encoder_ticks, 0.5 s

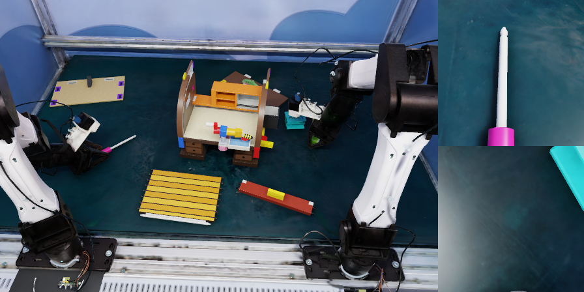R joints -2 106 67 -41 -14 -64, 352 -279 20, 13 24 -96, 88 -47 0, 43. L joints 31 93 26 -1 54 64, 282 312 14, 59 -59 -55, -71 -71 1, 35. Camera -296 -34 686, 67 3 -74, 4 -100 0
2022,3259,2805,1576,1886,1323,43,2399,3108,2349,2037,2666,2771,35

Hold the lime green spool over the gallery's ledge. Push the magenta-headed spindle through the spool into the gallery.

2022,3259,2805,1576,1889,1323,0,2397,3104,2349,2039,2666,2770,0
